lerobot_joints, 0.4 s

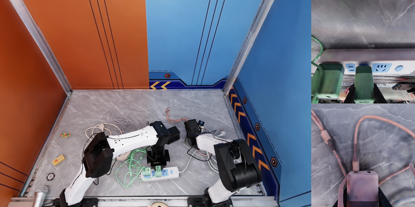R joints 13 91 39 -16 17 35, 318 -281 20, 44 -20 -88, -43 -90 -1, 39. L joints -61 129 111 -81 18 -64, 150 -72 75, -34 -2 -94, 9 -100 -1, 25. Camera -124 -61 875, 65 0 -76, 0 -100 0
{"right_j1.pos": 13.4, "right_j2.pos": 91.2, "right_j3.pos": 39.4, "right_j4.pos": -15.8, "right_j5.pos": 17.2, "right_j6.pos": 35.5, "right_grip.pos": 42, "left_j1.pos": -60.7, "left_j2.pos": 129.4, "left_j3.pos": 111.1, "left_j4.pos": -80.8, "left_j5.pos": 18.3, "left_j6.pos": -64.1, "left_grip.pos": 27}

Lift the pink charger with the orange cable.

{"right_j1.pos": 13.4, "right_j2.pos": 91.2, "right_j3.pos": 39.3, "right_j4.pos": -15.5, "right_j5.pos": 17.2, "right_j6.pos": 35.5, "right_grip.pos": 30, "left_j1.pos": -60.6, "left_j2.pos": 129.8, "left_j3.pos": 108.7, "left_j4.pos": -77.8, "left_j5.pos": 18.2, "left_j6.pos": -64.1, "left_grip.pos": 15}
